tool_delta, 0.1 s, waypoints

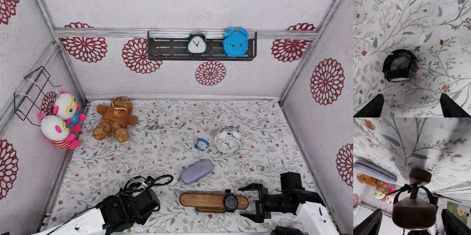R 257 798 261, -75 62 23, -4 30 -95, 82. L -138 802 264, 0 84 54, 84 29 -46, 75. Camera 882, 1 76 64, 100 -1 0

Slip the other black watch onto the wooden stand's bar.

R500500500500500500501 L493479499514498497501
